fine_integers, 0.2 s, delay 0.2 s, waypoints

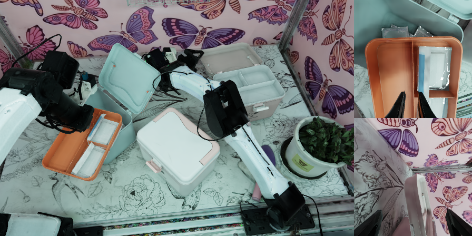R 575 -147 100, 60 -78 -18, -1 -23 97, 85. L 269 224 197, 24 -8 -97, -40 -92 -3, 17. Camera -128 5 782, 55 -6 -83, -10 -99 0
57503,-14686,10047,17302,4498,5831,8450,26868,22430,19689,30214,-6407,4016,1676

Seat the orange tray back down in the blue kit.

57486,-14724,10057,17302,4556,5842,8488,26816,22536,17313,30568,-5864,3787,1619
